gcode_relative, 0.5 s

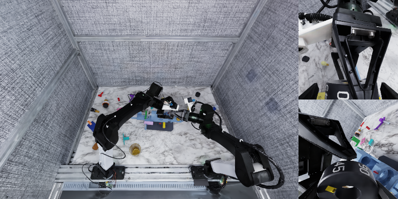R 296 -105 220, 38 92 -14, 51 -33 -80, 74. L 298 -90 235, -6 -83 -55, -88 31 -36, 89. Camera -132 55 878, 63 0 -78, 0 -100 0

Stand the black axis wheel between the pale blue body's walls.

T1 G91 G1 X0.0 Y0.0 Z0.0 A0.0 B0.0 C0.0 S59.5
T2 G91 G1 X0.1 Y-0.4 Z-0.5 A0.0 B0.0 C0.0 S89.8
